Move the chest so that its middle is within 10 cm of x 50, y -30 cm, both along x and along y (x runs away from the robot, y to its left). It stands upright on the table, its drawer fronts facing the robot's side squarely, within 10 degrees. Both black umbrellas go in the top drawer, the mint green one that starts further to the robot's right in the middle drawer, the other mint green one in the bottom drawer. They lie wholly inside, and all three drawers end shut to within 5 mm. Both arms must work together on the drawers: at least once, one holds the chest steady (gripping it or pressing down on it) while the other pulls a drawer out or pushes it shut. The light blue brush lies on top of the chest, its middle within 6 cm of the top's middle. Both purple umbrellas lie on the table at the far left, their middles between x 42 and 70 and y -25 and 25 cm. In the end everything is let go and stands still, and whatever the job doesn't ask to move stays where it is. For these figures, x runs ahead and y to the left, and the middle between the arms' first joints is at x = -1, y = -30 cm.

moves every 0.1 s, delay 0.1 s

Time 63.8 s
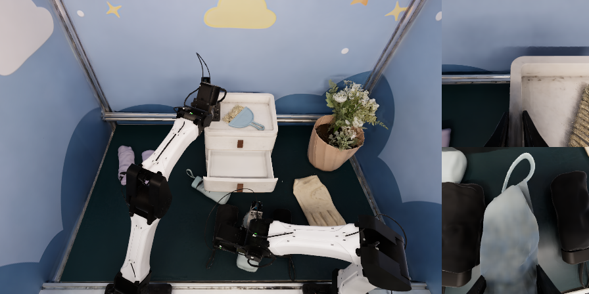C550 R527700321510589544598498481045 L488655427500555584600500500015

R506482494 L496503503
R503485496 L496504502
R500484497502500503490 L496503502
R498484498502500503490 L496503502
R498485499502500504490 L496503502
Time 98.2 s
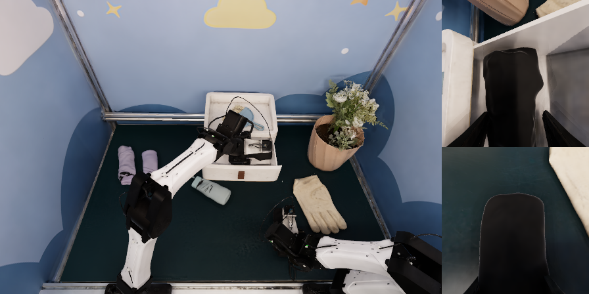C550 R559719333505578562600498495049 L528672389554572544498553415063

R498484499 L500485501
R499473498 L495467500
R502466498 L490457499
R504461497501501497490 L483456496
R507459494500501496490 L476457495496499502500
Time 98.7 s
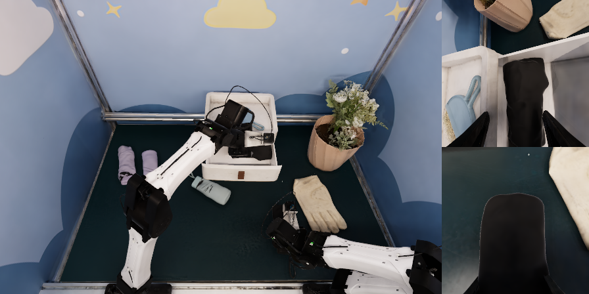C550 R557711333501578562600503495049 L527658388555570545498555417063

R509467493500501495490 L480478496495499503500
R510477493500502494490 L488501496493500504500
R511486494499502493490 L494521496492500505500
R510489496500502494490 L498522499493500504500
R508487499501502495490 L499515502496500502500
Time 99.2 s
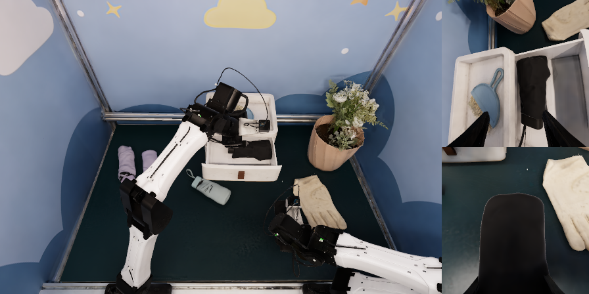C550 R557701331501579561600502496049 L522647387555571545498555416063

R505485500503502497490 L500512503
R504485501503502498490 L500510504
R504485501503502498490 L500507503
R504487502503502498490 L499503503
R504490502503502497490 L499501501
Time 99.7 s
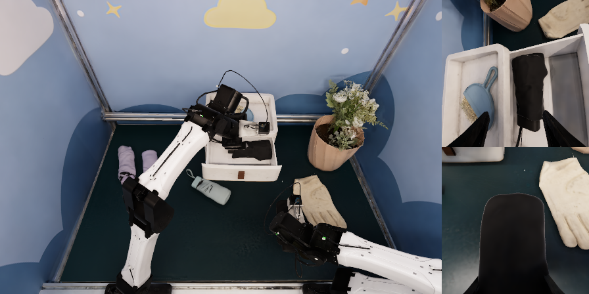C550 R558698330502580560600500496049 L522650387554573543497552415063

R504492502503501498490
R504493502504501498490
R503493503504501498490
R503494503504501498490
R503495503503502497490
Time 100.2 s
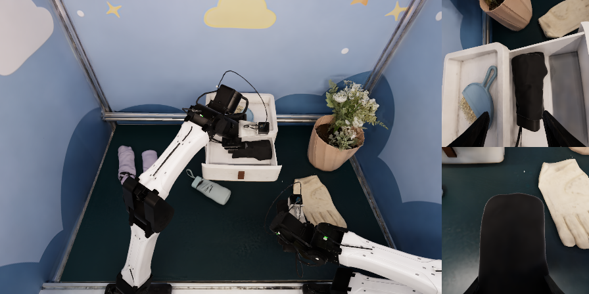C550 R558697330502580560600500496049 L522650387554573542497552414063

R503495503503502498490
R502496503503501499490
R502498502
hold
hold
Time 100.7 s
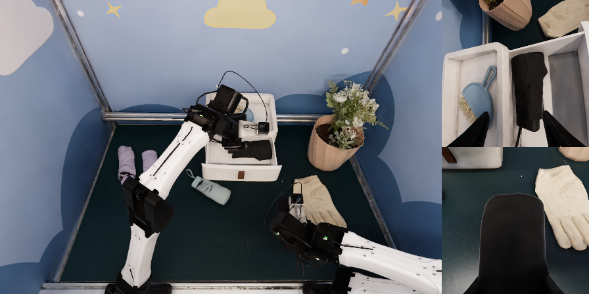C550 R558695331505578563600499494049 L522651387553573542497552414063

hold
hold
R493488500499492500490 L487496497
R487475501498484499490 L473493493
R481463502497477500490 L462490486501496497500
R477459502495472500490 L460479481503493492500
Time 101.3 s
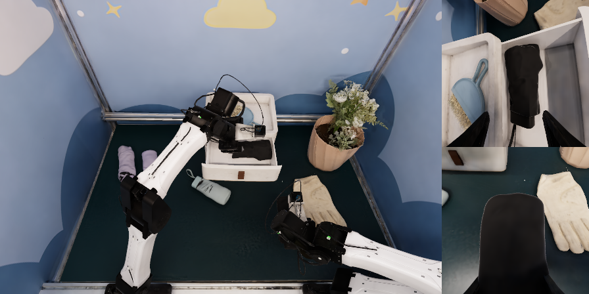C550 R557691331500577564600498501049 L517655386551576540497548412063

R478462500494470498490 L466475474505489487493
R477467498493468497490 L472476474505486484493
R475469498493467497490 L474482475504483482492
R473470500494466497490 L475486479503481481495
R470471504495465498490 L474489481503479481492
